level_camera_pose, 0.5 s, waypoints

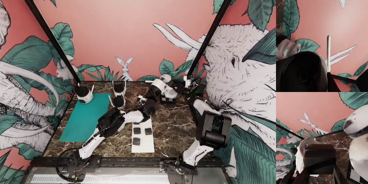R 281 576 534, -65 23 72, 61 73 31, 41. L 112 599 515, 10 -9 99, -43 -90 -4, 16. Camera 795, 1 77 64, 100 -1 0
R570644383435523572561573531041 L528650379510491599457410496016

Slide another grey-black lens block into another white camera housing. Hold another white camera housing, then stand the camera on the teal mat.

R567643385436522573561573531000 L528650378509490599454411495000
